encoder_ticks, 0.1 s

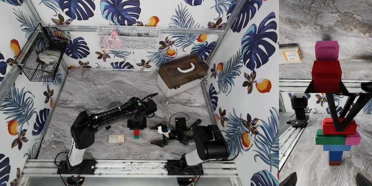R joints 5 88 12 14 -78 -60, 167 -121 76, 1 98 -18, 100 -1 -1, 85. L joints -60 115 102 -77 1 -60, 192 -26 124, -3 1 -100, 1 -100 -1, 31. Camera -123 -25 946, 57 -2 -82, 1 -100 2
2109,3046,2190,2209,1159,1360,85,1360,3361,3203,1175,2062,1368,31

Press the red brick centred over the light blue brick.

2109,3046,2190,2209,1159,1360,84,1361,3386,3200,1182,2063,1368,24
